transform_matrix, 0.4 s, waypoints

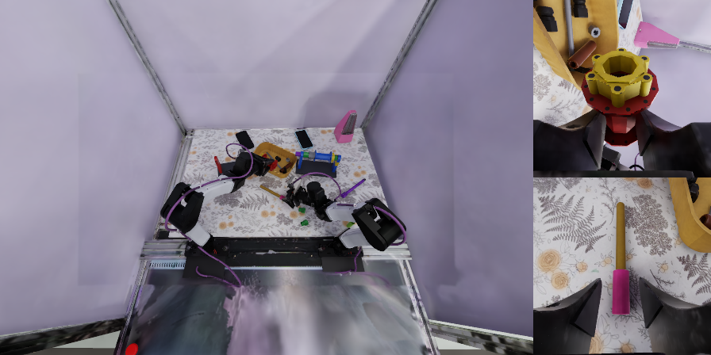R 246 -67 63, 48 78 -39, 85 -52 1, 46. L 374 12 164, 73 -53 -43, 35 -26 90, 34. Camera -174 11 958, 51 2 -86, 1 -100 -2
right matrix: 0.199 0.853 0.483 0.246 0.341 -0.523 0.782 -0.067 0.919 0.009 -0.394 0.063; gripper: 0.046
left matrix: 0.585 0.351 0.731 0.374 0.811 -0.255 -0.527 0.012 0.001 0.901 -0.434 0.164; gripper: 0.034

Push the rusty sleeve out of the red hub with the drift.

right matrix: 0.215 0.849 0.483 0.246 0.344 -0.529 0.776 -0.068 0.914 -0.001 -0.406 0.058
left matrix: 0.587 0.355 0.728 0.372 0.810 -0.252 -0.530 0.011 -0.004 0.900 -0.435 0.165; gripper: 0.000
